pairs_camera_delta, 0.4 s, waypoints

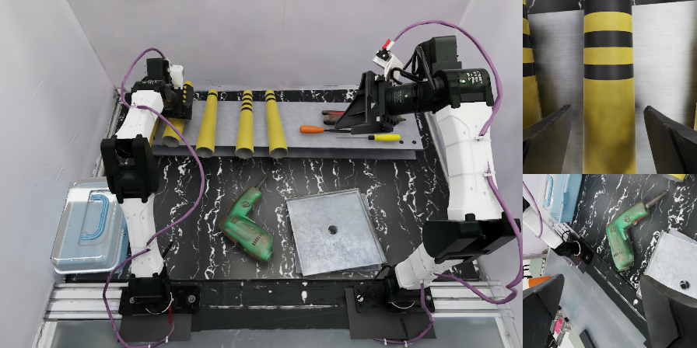R 189 -108 730, -78 2 63, 63 4 77, 72. L -270 -192 1102, 5 -8 100, 100 7 -5, 69. Camera 940, -1 -51 -86

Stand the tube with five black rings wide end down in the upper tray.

R: position x=+0 y=+0 z=+0 rotation rx=-0.1 ry=+0.0 rz=+0.0 grip=+1 | L: position x=+0 y=+5 z=+2 rotation rx=-0.9 ry=-0.3 rz=-0.2 grip=-42
